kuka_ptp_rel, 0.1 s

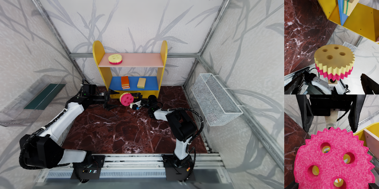R joints 29 109 56 59 -43 -54, 379 36 227, 31 95 7, 49 -22 84, 80. L joints -7 84 70 -31 53 -76, 348 123 262, 31 -85 -43, 52 -22 82, 95. Camera -50 -59 799, 64 0 -77, 0 -100 0

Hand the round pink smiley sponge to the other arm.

R: GRIP(63.6)
L: PTP_REL {A1 0.00, A2 -0.06, A3 -0.08, A4 0.02, A5 -0.01, A6 0.01}
L: GRIP(96.2)
